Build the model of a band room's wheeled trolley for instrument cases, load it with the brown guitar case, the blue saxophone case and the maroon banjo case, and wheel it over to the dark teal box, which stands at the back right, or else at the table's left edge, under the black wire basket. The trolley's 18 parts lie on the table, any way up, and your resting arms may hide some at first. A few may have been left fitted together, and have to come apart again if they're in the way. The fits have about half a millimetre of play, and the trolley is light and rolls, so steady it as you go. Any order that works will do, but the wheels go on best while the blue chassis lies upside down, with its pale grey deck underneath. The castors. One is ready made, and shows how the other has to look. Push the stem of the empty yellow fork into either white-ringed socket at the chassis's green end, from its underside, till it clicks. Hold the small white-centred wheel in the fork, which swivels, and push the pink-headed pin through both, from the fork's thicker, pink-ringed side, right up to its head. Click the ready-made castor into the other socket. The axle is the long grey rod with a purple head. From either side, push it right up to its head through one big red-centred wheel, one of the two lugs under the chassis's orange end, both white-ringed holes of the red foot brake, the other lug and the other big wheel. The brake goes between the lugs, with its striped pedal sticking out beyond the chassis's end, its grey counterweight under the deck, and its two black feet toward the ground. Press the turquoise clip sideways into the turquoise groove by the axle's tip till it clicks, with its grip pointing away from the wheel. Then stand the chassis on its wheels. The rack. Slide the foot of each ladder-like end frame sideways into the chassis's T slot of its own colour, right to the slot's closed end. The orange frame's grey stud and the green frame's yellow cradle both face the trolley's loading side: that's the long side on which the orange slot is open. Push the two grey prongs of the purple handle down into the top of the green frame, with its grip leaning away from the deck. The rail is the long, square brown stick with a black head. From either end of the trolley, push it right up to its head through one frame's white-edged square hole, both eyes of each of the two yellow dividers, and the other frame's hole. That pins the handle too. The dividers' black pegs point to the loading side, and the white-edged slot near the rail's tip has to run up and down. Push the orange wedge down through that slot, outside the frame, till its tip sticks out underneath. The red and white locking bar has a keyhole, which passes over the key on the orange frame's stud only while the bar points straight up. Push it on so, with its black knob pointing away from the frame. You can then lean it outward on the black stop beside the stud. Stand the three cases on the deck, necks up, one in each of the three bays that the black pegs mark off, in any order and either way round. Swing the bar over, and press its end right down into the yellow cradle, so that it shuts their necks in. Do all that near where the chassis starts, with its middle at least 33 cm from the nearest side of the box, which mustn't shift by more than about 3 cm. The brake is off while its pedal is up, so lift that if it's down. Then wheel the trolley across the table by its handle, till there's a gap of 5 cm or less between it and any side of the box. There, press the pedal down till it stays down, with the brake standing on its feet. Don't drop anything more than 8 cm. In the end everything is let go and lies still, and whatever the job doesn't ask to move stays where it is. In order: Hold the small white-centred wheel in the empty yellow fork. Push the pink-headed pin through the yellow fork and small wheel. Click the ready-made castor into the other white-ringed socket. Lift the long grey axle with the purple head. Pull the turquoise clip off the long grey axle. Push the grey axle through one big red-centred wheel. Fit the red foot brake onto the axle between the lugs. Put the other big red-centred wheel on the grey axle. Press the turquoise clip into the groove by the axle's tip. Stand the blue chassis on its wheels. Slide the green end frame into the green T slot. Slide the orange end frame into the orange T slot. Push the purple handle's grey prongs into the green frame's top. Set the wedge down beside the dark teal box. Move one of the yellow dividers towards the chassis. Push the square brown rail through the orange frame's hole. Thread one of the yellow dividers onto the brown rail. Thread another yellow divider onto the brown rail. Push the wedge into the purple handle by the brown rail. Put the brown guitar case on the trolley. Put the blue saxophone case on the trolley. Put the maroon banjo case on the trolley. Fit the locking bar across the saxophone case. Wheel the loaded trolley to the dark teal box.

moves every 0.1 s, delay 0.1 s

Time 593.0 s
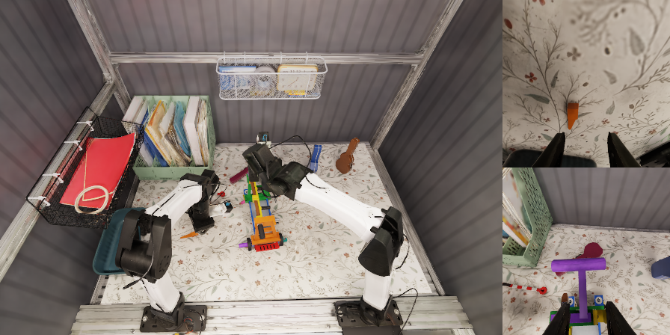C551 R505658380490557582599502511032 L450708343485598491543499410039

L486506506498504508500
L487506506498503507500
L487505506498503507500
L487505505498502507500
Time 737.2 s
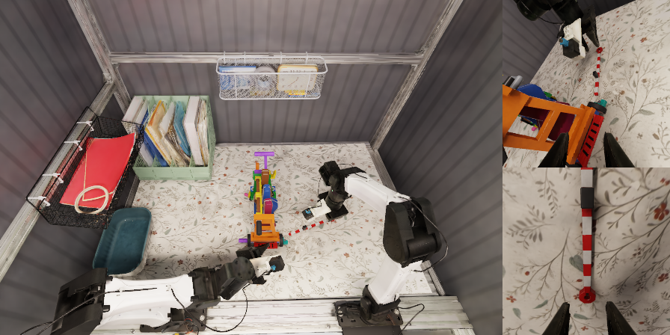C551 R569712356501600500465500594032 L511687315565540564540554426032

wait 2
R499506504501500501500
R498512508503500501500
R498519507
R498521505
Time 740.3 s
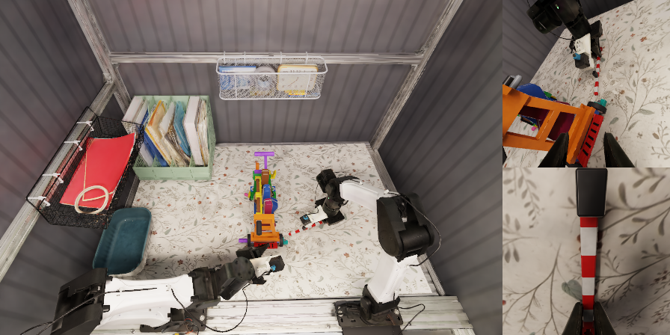C551 R569723356501600500465500594009 L511687315565540564540554426032

R500500500499500500492
hold
hold
hold
hold
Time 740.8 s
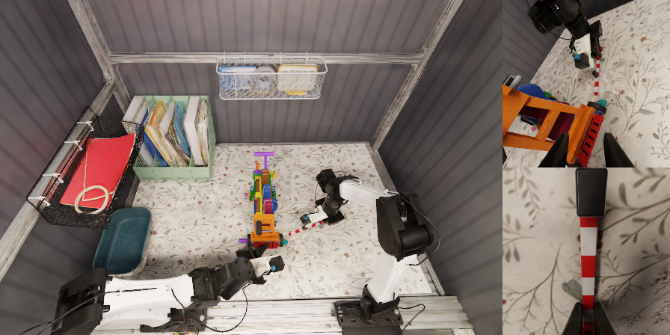C551 R569723356501600500465501594009 L511687315565540564540554426032

hold
R498491499500501501492
R497482499499501502492
R494475502502505506492
R491471506506508510492
R489473506510512515492
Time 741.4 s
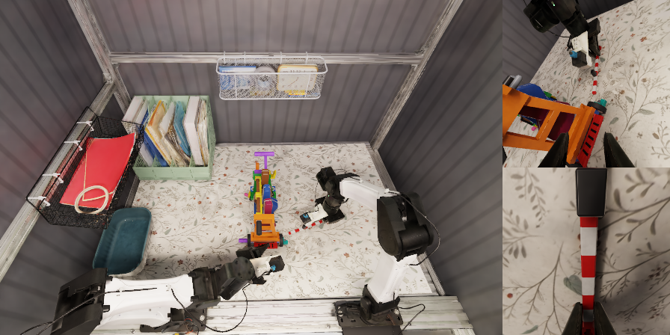C551 R568720356500600498465502594009 L511687315565540564540554426032

R488473508513515519492
R488478506513517522492
R487482506513517524492
R485482507514517525492
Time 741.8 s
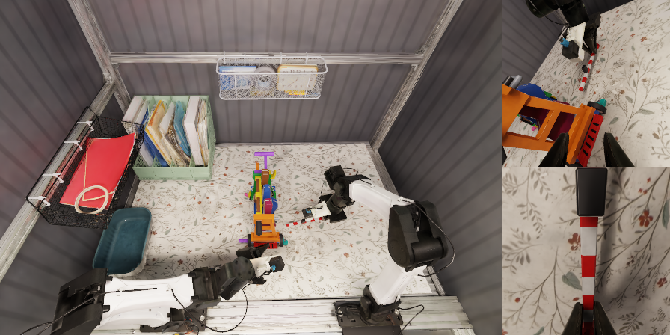C551 R567715356483598508480489597009 L511687315565540564540554426032

R484479509515516526492
R483475510515516527492
R483473511515515527492
R480470510513514528492
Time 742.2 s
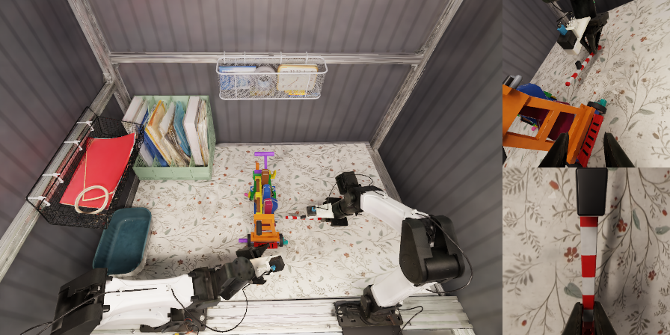C551 R564712354465591520499479598009 L511687315565540564540554426032

R477467510513513529492
R474462510511511531492
R472458509510510532492
R471454508509508533492
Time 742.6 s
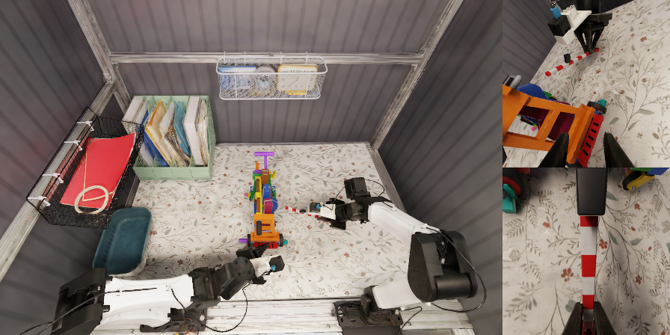C551 R559707354447579530517475595009 L511687315565540564540554426032

R471452504509506533492
R472450500508503533492
R474447497507502533492
R476445492505499533492
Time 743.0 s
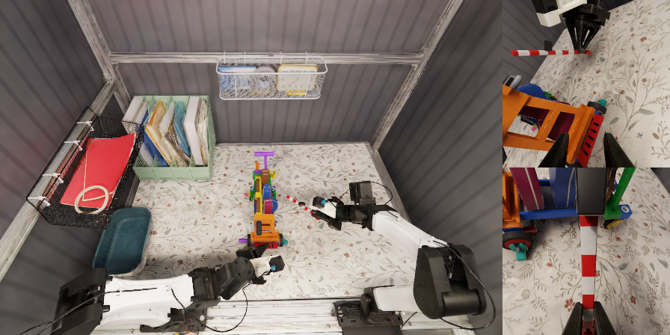C551 R553699353431563535528478594009 L511687315565540564540554426032

R477445487505496533492
R479445480504493532492
R480446474503490532492
R482445473503489530492
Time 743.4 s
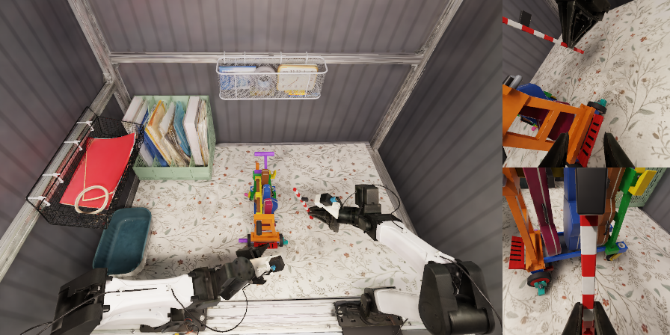C551 R547688349415541534532487594009 L511687315565540564540554426032

R483445472504487528492
R480448477505486523492
R477452480505485520492
R470458485505485517492
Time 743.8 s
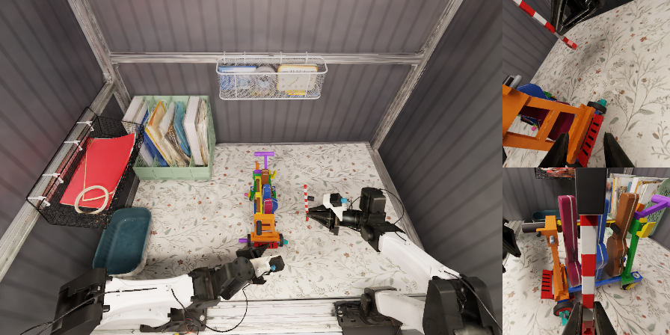C551 R541675342404517524523496597009 L511687315565540564540554426032

R466465487504485515492
R475474492504490511492
R479475493505492509492
R482475493505494508492
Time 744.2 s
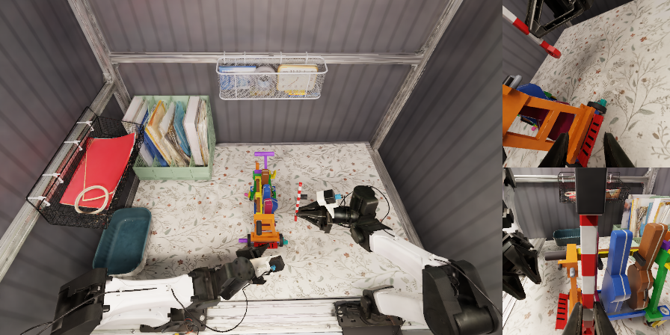C551 R532670339401507511511501599009 L511687315565540564540554426032

R480478492505493507492
R486480494505496506492
R489481496506497505492
R490482497506498505492
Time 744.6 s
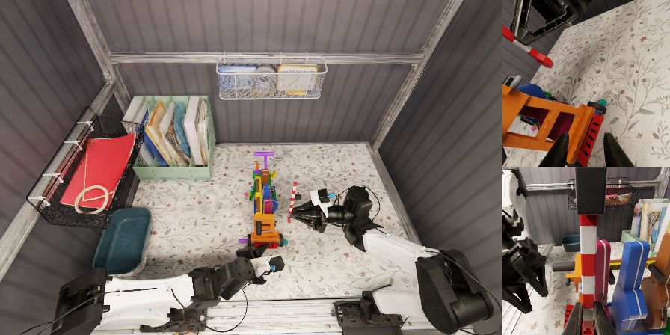C551 R526669337400504504504503600009 L511687315565540564540554426032

R490485498506498504492
R490485499506499504492
R491484499506500504492
R490484499507500504492
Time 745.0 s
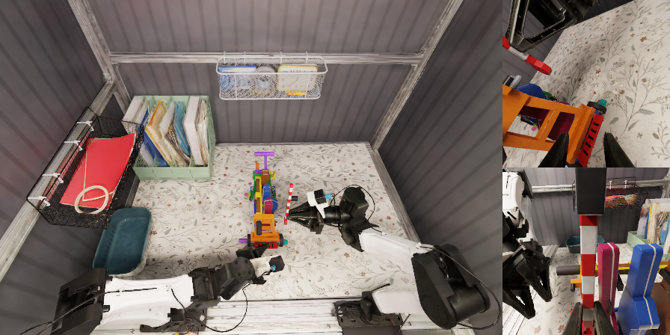C551 R523669335400503500500505600009 L511687315565540564540554426032

R491484500506500504492
R494484502507501504492
R497483503507502504492
R498483503507502504492
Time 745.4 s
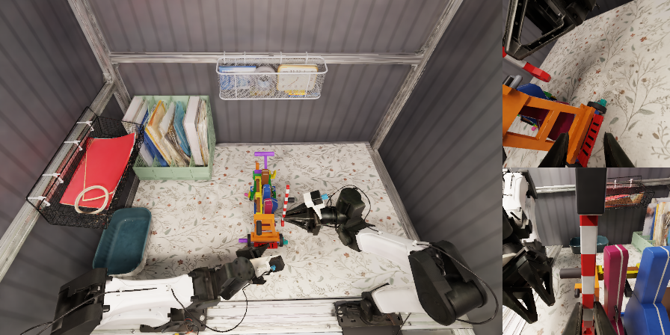C551 R522670335400503498498506600009 L511687315565540564540554426032

R499483503507502503492
R499483503507502503492
R499484503507502503492
R499486502506502503492
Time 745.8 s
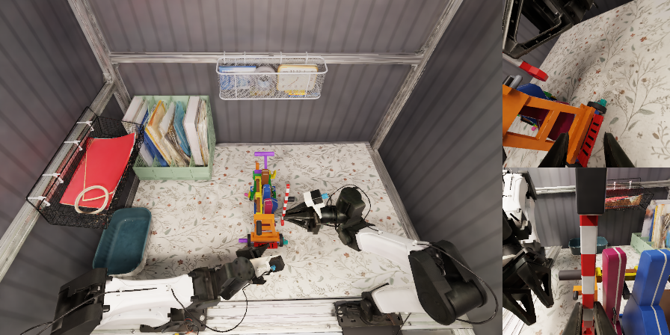C551 R521668335400502499499504600009 L511687315565540564540554426032

R500488500505502503492
R500491500504501502492
R500494500
hold
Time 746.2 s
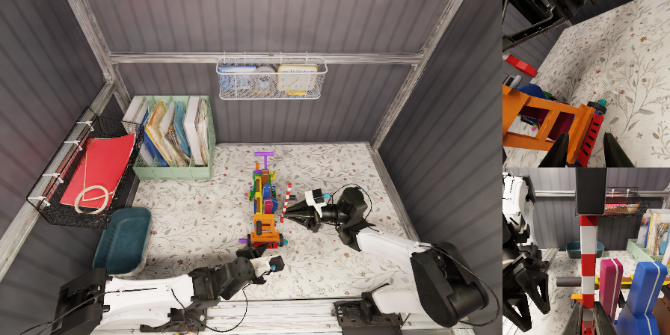C551 R521665336400500500500499600009 L511687315565540564540554426032

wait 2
R498502501498500499492
R497503501496501499492
R495503501496501499492
R494503501497500499492
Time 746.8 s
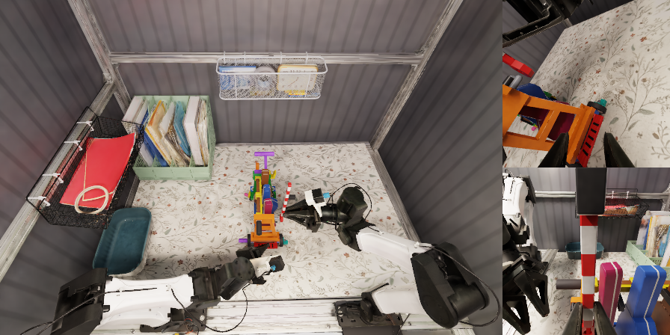C551 R520665336400500500500499600009 L511687315565540564540554426032

R494503501497500499492
R495504502497500499492
R494506502497500498492
R493506501497500498492
